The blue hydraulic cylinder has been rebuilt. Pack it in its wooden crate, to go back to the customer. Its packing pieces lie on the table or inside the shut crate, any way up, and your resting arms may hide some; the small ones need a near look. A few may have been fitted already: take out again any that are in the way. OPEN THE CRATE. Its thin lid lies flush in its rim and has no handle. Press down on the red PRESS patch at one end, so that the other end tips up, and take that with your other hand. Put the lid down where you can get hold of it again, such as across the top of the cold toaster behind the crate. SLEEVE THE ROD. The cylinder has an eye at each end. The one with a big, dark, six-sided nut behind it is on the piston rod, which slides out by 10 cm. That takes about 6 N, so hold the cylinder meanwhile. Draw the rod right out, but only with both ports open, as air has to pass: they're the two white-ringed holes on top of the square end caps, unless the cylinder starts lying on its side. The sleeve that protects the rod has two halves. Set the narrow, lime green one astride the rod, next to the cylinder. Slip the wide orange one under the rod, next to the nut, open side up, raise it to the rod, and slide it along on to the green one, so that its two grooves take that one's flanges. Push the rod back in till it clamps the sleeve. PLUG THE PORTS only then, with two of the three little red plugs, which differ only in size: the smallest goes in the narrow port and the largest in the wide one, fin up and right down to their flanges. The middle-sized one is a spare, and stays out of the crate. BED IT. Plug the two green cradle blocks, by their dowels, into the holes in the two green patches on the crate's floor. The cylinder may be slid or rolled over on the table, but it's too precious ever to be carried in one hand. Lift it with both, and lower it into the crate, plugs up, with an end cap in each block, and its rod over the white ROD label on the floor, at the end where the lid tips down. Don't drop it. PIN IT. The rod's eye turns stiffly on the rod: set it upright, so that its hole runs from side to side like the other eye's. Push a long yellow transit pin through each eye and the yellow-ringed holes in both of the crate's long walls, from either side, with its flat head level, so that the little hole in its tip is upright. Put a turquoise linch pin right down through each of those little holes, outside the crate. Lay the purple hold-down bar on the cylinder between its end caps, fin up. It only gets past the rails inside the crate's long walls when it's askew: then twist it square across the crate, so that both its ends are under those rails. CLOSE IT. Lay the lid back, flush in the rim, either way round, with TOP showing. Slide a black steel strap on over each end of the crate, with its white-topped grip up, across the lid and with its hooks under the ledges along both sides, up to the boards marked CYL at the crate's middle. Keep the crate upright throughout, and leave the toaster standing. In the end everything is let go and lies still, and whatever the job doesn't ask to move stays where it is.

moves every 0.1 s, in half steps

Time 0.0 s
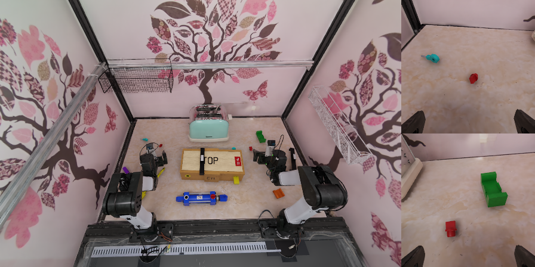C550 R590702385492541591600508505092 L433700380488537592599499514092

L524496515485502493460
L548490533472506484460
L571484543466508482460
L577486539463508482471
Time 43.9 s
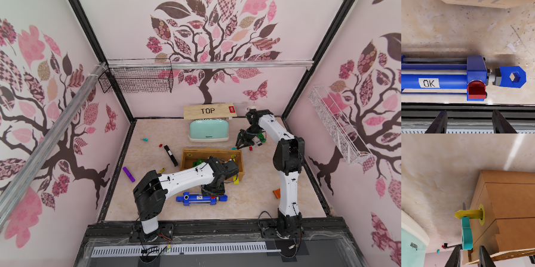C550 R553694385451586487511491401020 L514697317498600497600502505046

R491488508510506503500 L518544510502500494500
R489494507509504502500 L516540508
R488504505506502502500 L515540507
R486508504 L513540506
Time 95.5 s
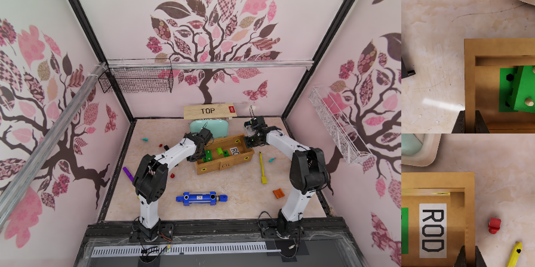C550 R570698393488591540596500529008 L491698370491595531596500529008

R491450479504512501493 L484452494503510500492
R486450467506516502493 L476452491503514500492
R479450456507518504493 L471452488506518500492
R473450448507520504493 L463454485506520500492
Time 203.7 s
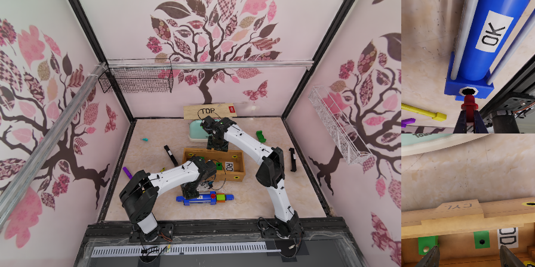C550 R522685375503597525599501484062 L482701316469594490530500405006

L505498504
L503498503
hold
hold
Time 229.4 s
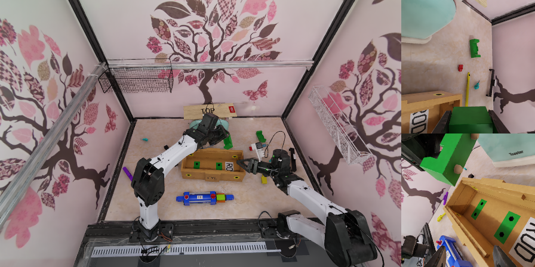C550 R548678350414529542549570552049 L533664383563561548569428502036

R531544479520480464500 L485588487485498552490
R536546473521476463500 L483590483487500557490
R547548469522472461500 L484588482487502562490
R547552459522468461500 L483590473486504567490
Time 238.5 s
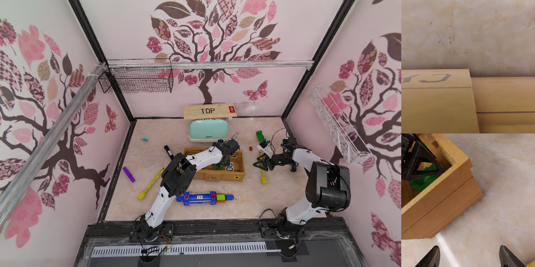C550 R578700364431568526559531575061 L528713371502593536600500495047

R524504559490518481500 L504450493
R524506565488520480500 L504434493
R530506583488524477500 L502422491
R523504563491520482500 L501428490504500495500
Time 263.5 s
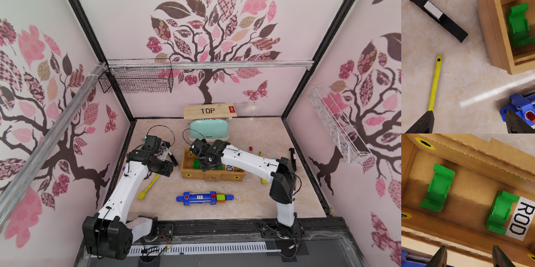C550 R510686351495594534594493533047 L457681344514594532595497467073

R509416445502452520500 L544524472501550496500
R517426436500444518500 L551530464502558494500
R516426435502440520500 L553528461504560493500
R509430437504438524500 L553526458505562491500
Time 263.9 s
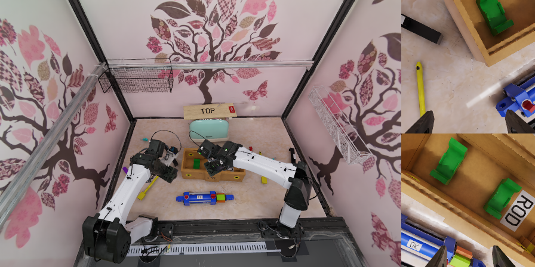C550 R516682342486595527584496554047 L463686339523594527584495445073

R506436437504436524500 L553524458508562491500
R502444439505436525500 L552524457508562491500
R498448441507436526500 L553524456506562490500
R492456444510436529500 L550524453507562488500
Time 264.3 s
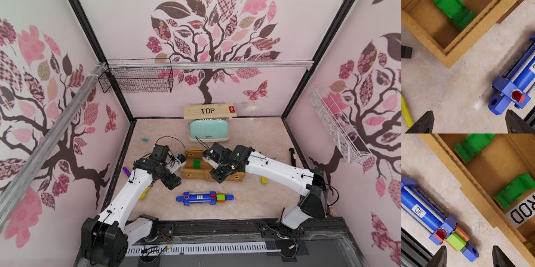C550 R520680333477595519566501576047 L470690333533592521565494424073

R488462446511436530500 L548524452509562486500
R481470451513436532500 L546524448510562485500
R473476454514436533500 L546520448510562485500
R467486459516436537500 L548520446511562483500
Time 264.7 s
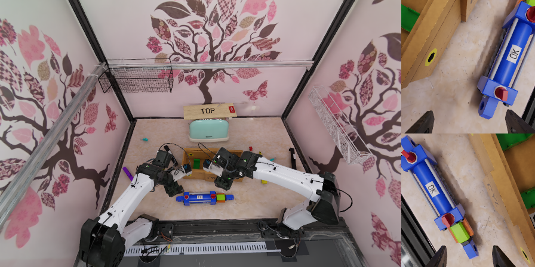C550 R522684326468594510542504591047 L476694327542590514541495409073

R461492462518436538500 L546520445511562483500
R459502465518442538500 L541518445510558482500
R455500473516448537500 L535514449510552482500
R457496480515456536500 L530510455508546484500
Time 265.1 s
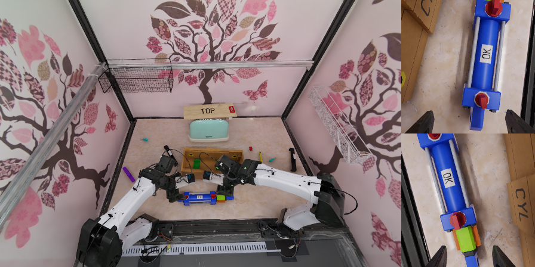C550 R521694321462592502519505598047 L481697320549587506517498401073

R456486484515462536500 L521506465506532487500
R459482487513468534500 L515502476503520490500
R463480488513474532500 L510500482499512492500
R466476490511478530500 L507502482498510493500
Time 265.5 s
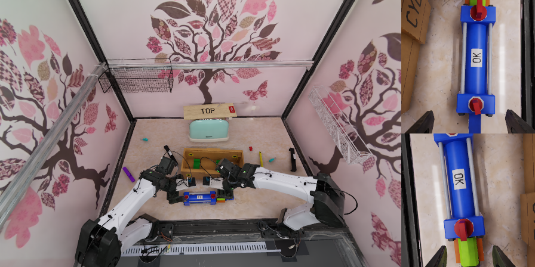C550 R519698319457590499506504600047 L482697319552585505508500400073

R468474491511482527500 L507502482497508495500
R470472493509484526500 L507502482497508495500
R470472493508484525500 L504502485497506495500
R471474491508484525500 L502502488
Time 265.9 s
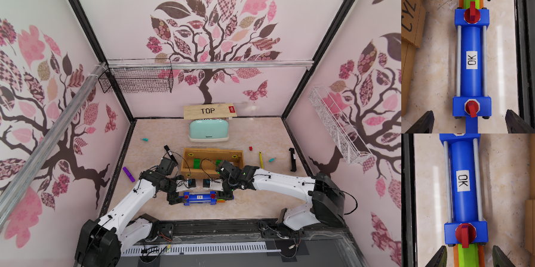C550 R519701319454589498501503600047 L483697317554584502505500400073

R472474493508486522500 L501502493
R475472492506488521500 L500500494
R475468495506490521500
R477468494505492519500
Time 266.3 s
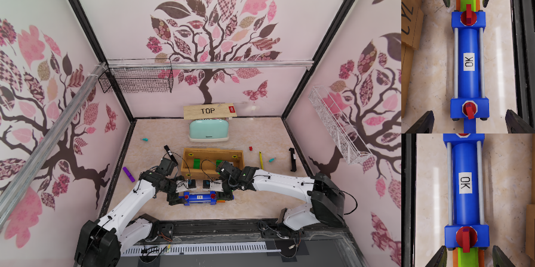C550 R518701319452588498499502600047 L484697317555584502504500400073

R480468493504492517500
R478466495504494517500
R478466495504494517500
R481468495504494517500
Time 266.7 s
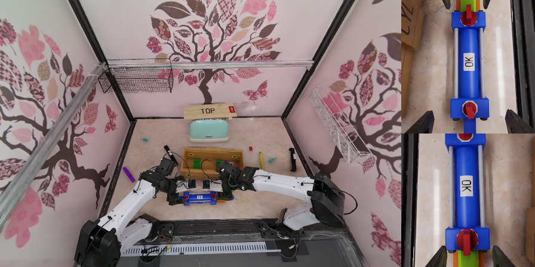C550 R517701318450587498497501600047 L484697317555584502504500400073

R485470496504496514500
R491478498502498510500
R496490499
hold
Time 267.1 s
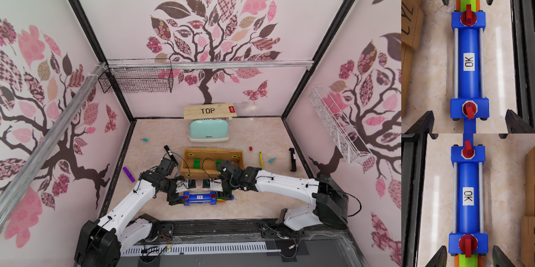C550 R515697318445584498496500600047 L484697317555584502504500400073

hold
hold
R501524498501500498527 L500522500
R500540500501500498527 L502538501
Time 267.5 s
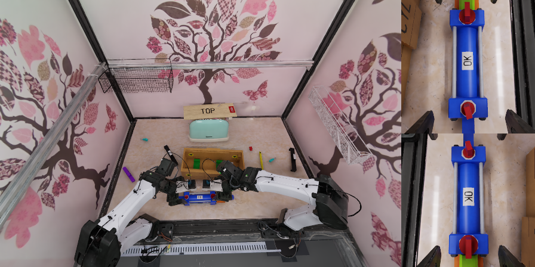C550 R515698317445584498495499600066 L483699316554584501504498400073

R501552498501500498515 L502548504
R497538503 L505530512
R495532506 L507522516507500498500
R494528508 L507518516507500498500
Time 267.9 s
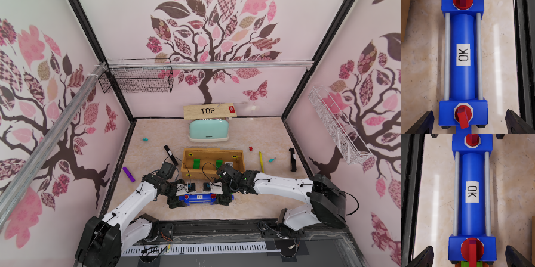C550 R515703317445583498495499600074 L483704315554584500504497400073

R498532506 L505522512
R500534506 L504522511
R500530506 L504520511
R500528506 L504518511
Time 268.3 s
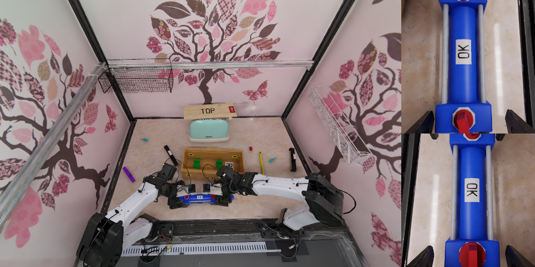C550 R515707317445583498495499600074 L483708315554584500504497400073

R500528506 L504518511
R500526506 L504514511
R500520506 L504510511
R500516506 L505504509
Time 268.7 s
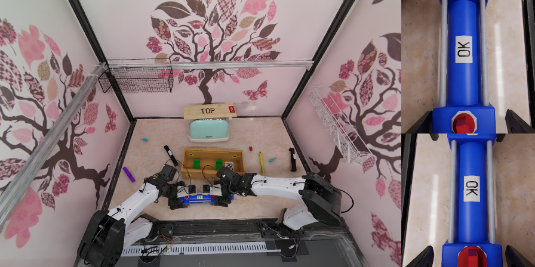C550 R515709317444583498495499600074 L483710315554584500504498400073

R502512504 L505502509
R503514503 L504502508
R503514503 L502502507
R505514504 L503502505
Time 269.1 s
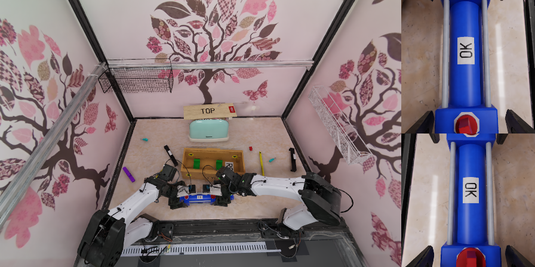C550 R515709317444583498495499600074 L483710316554584501504498400073

R506514502 L502502504
R503508503 L502502504
R503504503
R502500504
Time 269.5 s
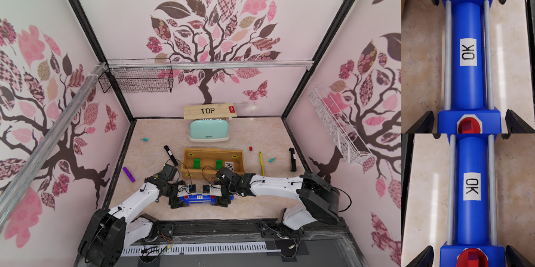C550 R515710317445584498495499600074 L484710316555584501504499400073

hold
hold
R499500502500500500468 L498500499500500503469
R500500500500500500468 L498500499502500501469
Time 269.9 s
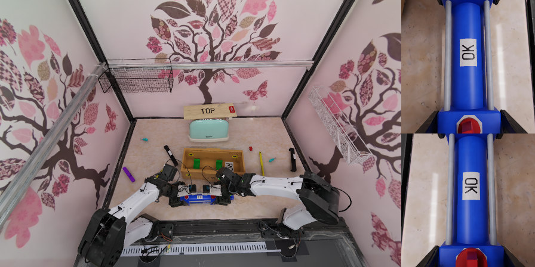C550 R515710317446584498495499600057 L484710316555584501504499400057

R500500500498500499482 L497500500502500501483
R498500499498500499489 L497500500500500500489
R498500499498500499489 L497500500500500500489
R498500499498500499489 L498500499500500500488
R503484500 L498484496499500502490
R506470500498500496490 L495470493497500503490
R508440499 L495440496
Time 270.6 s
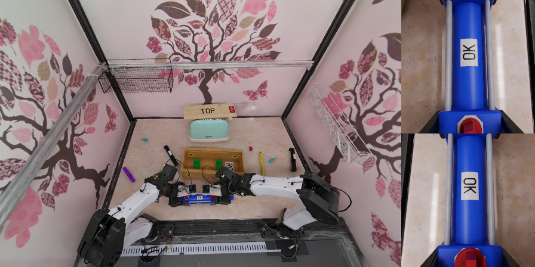C550 R515709317446584497495500600054 L483709316554584501505498400054

R510414501498498496490 L496414502497502503490
R515392513 L501392517
R522380521 L507380526503506500490
R523380532 L512380539503508497490
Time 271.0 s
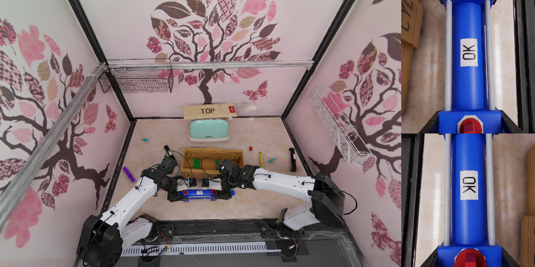C550 R515696320448585497495501600054 L484695319552585500505497400054

R525384539 L516384547503508497490
R526396553502500501490 L520398564502510494490
R527406564502500504490 L522410576504510493490
R525436570 L523438582502510494490
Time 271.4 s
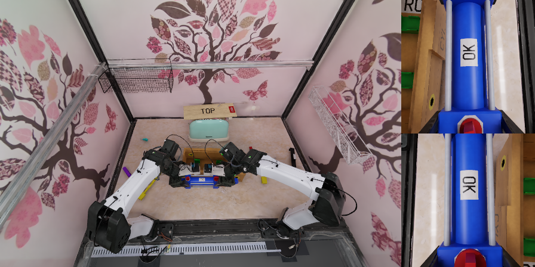C550 R518683331448586499499500600054 L487682330552585500502499400054

R522456570500498506490 L522458583502508494490
R518468557502496507490 L517472567502508494490
R517470558503498505490 L518474569504508493490
R517470567503498505490 L518474575505508494490
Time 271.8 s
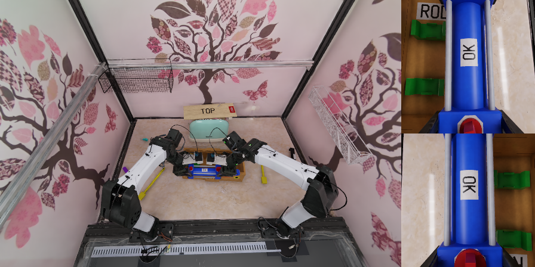C550 R521682342448586499501502600054 L490681342552585497499497400054

R515468560506498505490 L518472569505508494490
R516468565508498506490 L518474575508508494490
R516468568506500508490 L520474576508508494490
R513466566506498508490 L516472571506506492490
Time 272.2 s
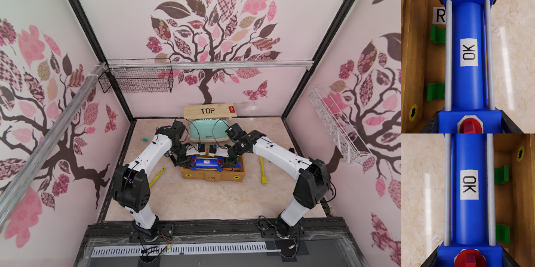C550 R524682353449586500503502600054 L493681354552585496497497400054

R511484564506500508490 L518490569506506492490
R509496555506500508490 L515504560505506494490
R505496538506500508490 L512502544505504494490
R501502527506500508490 L508510530506504492490
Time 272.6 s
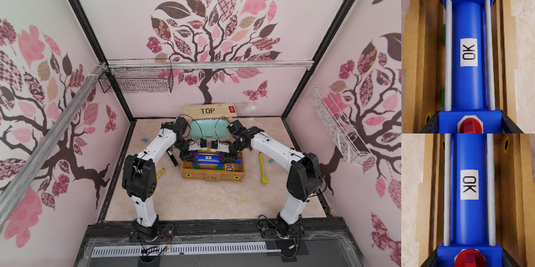C550 R526686360449586499504503600054 L495685361552585494496496400054

R497504516509500508490 L505510519508502494490
R497508510509500508490 L504514514508502494490
R496502507506500508490 L503508513506502492490
R496498507506500508490 L504506511506502492490
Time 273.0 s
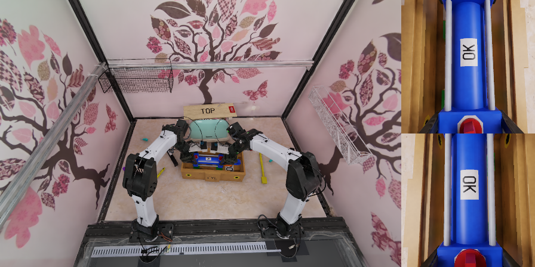C550 R526690360449586500504502600054 L495689362551586495496497400054

R496498507506500508490 L503504513506502492490
R496500507506500508490 L504506511506502492490
R496498507506500508490 L504504511506502492490
R496496507506500508490 L503504513506502492490
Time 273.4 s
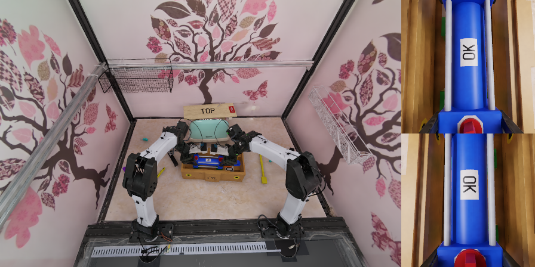C550 R526693360449586500504502600054 L495692362551586495496497400054

R496498507506500508490 L503504513506502492490
R498496509505500507490 L503502513504502493490
R498490509505500507490 L503496513504502493490
R498486509505500507490 L503492513504502493490
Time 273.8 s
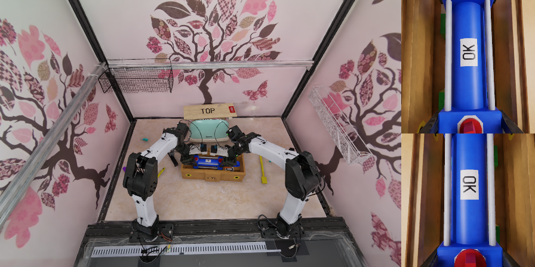C550 R526695360449586501504502600054 L495694362551586496496497400054

R496482507505500507490 L504490511504502493490
R496482507505500507490 L504488511504502493490
R496482507505500507490 L504488511504502493490
R496482507505500507490 L504488511504502493490
R496482507505500507490 L504488511504502493490
R498482506505500507490 L502488510504502493490
R498484506505500507490 L504488508504500493490
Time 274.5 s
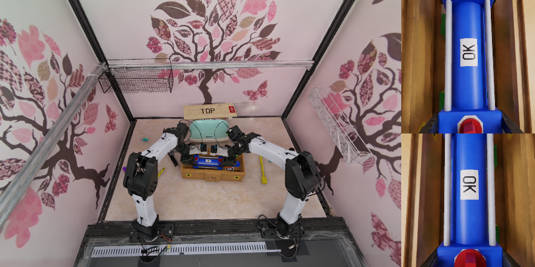C550 R526696361449586501504501600054 L495695362552586496495498400054

R496484505505500507490 L504488508504500493490
R497484503505500507490 L503488505502500494490
R499484502503500505490 L505488504502500494490
R500484500 L506490502
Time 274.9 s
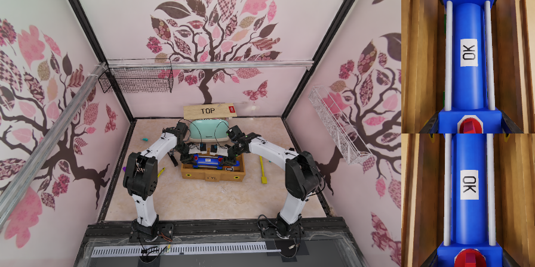C550 R526695361448585503505500600054 L495694363553585497495499400054

R500486497 L506492500
R498488496 L504494498
R498490496 L503496497
R497492497 L503496497
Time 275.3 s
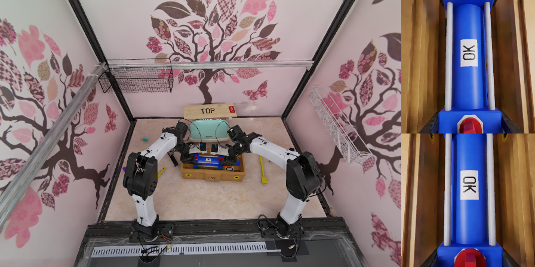C550 R527695361448585503505500600054 L495694363554584497495500400054

R497492497 L500498497
R496494499 L500498497
R496494499
R496496499
R496496499
R496496499
R496496499
R496496499
R496496499
R496496499
R496496499
R496498499
R494498500
R496498502
R496498502
R497506500 L500510500
R499512502 L500516503
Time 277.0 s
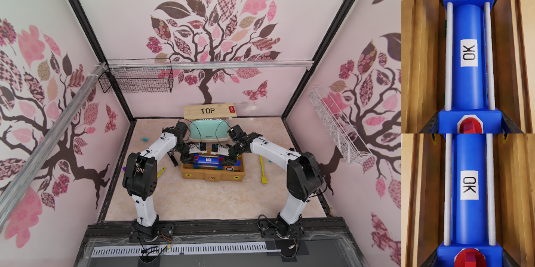C550 R527694361447585503505500600054 L495693363554584497495499400054

R499518502500500503490 L500522503
R500522503 L500528500
R500526503 L500530500
R500526506 L500532503
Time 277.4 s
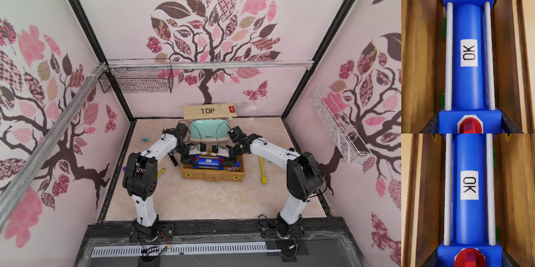C550 R527696361447584502505500600054 L495695362554584496495499400054

R499522507 L499528504
R499518507 L499524504
R499516507 L499520504
R498516506 L497520503
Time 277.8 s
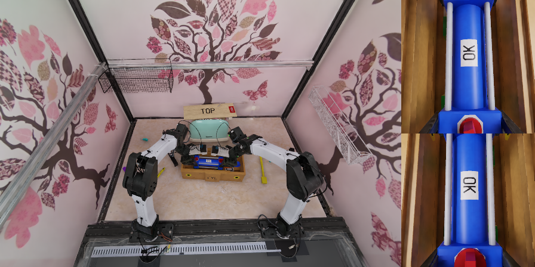C550 R527697361446584503505499600054 L495696363554584497495500400054

R499514504 L499520502
R497514503 L499520502
R497514503 L499518502
R497512503 L499516502
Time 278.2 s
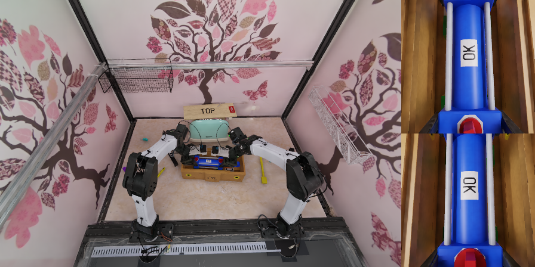C550 R527697361446584503505499600054 L495696363554584498495500400054

R497510503 L499516502
R499508502 L497514500
R499506502 L498510499
L498508499
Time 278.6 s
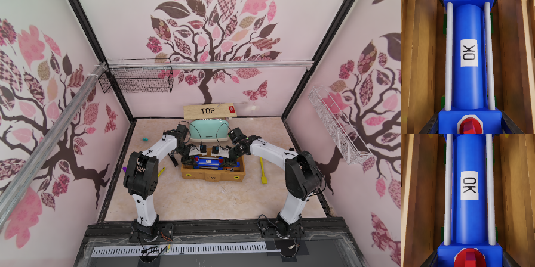C550 R527698361446584503505500600054 L495698363554584497495500400054

L498506499
L498504499
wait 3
R500502500 L498504499
R498504499 L499508502
R500508500 L497512500
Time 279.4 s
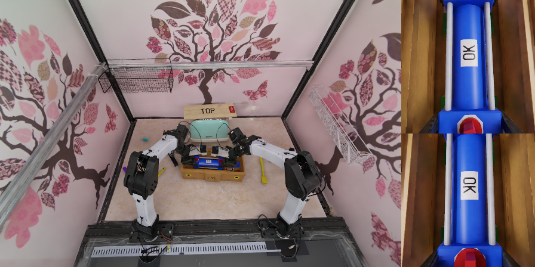C550 R527699361446584503505500600054 L496698363554584497495499400054

R499512502 L497516500
R499512502 L497516500
R497512503 L496516502
R497514503 L496516502
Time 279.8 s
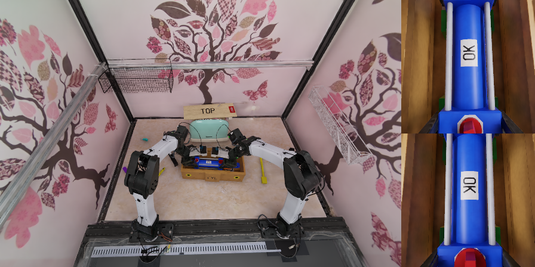C550 R527701361446584502505500600054 L496700363555584496495499400054

R497516503 L496520502
R497518503 L496520502
R497518503 L497520503
R497510503 L497514503
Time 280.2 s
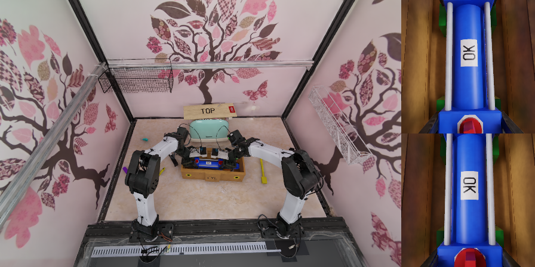C550 R527703361446584502505500600054 L496703363555584496495499400054

R497506503 L497508503
R500506503 L497508500
R499506502 L496508499
R499504502 L496508499
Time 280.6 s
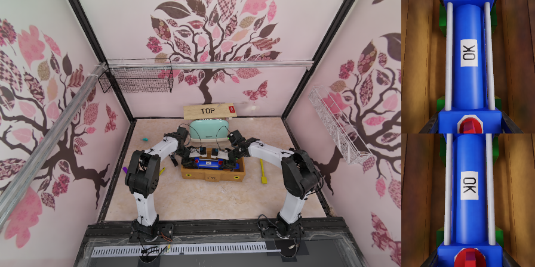C550 R527703361446584503505500600054 L495703363555584497495499400054

R499504502 L497508497
R500504503 L498506499
R500504503 L498506499
L498506499
L498506499
L498506499
L498506499
L498504499
L498504499
L498504499
L498504499
L497504500
R500502500500498500514 L500502500500498503514
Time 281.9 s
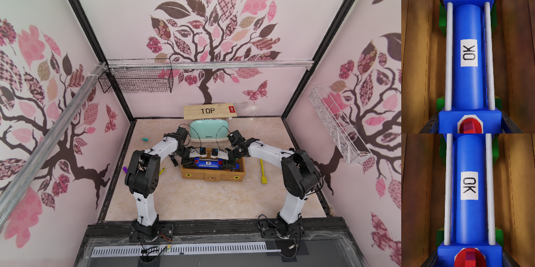C550 R526703362445583503505500600055 L495703363555584497495499400055

R500500500500498500510 L501498498500498503509
R504494498500500497507 L502488501502500501507
R519496493496502489500 L499478502
R526494488494504485500 L502470501504506498500
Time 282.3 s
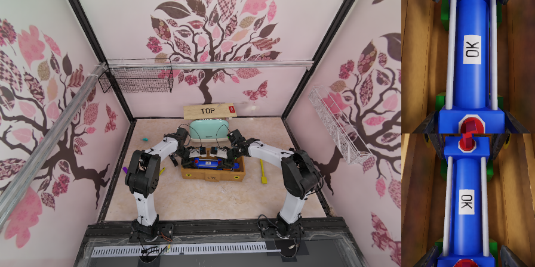C550 R523701363439579504503497600064 L495704364553584497499497400063

R529490488494504482500 L504462498504506498500
R531472484493502481500 L505448497504508498500
R534456481493502481500 L504436498505508497500
R545440480493504481500 L500418497507510495500
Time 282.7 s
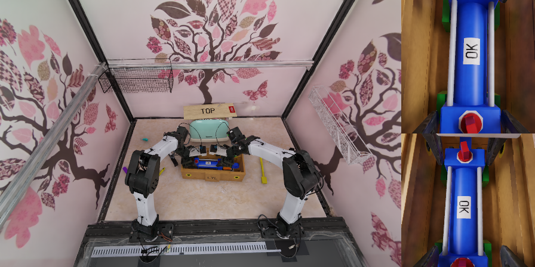C550 R522696364438578505502495600064 L494702364553585496500496400063

R559436474491506479500 L498406493507512495500
R588438469483516473500 L476394491507512495500
R612440472479528469500 L454386490508510494500
R615456471477538468500 L428404492512500492500
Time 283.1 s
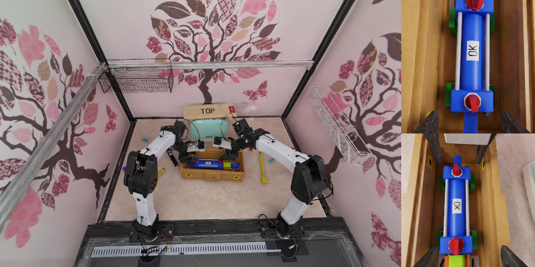C550 R527681366438577511508492599064 L490693365552585496501495400063

R611474467477542468500 L416426492513492490500
R599490466477544468500 L418446492513488487500
R595508470476546469500 L422466484512486486500
R594520472478548471500 L426474480512486486500
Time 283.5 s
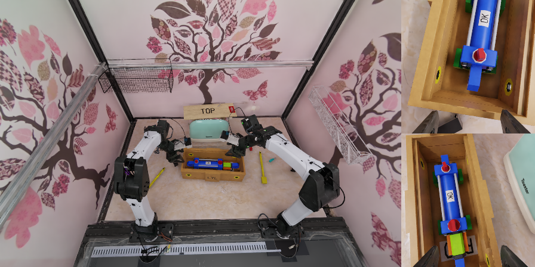C550 R535673366441578521524492597064 L474690365553584504516495401063

R596528473478550471500 L427474481514484486500
R584536471478540471500 L455464491517494489500
R582536477481540473500 L456466490520492488500
R585540477482542475500 L452472486520490488500
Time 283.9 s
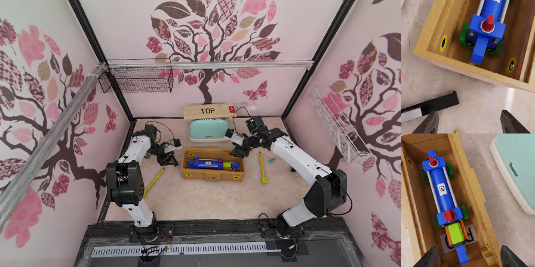C550 R541672366446580528538494592064 L463692363554583511529494404063

R592542478484548476500 L438478474520484488500
R580534479485540477500 L452470486521490491500
R581534482487542478500 L458472485523490491500
R582536483487544478500 L455476478523488491500
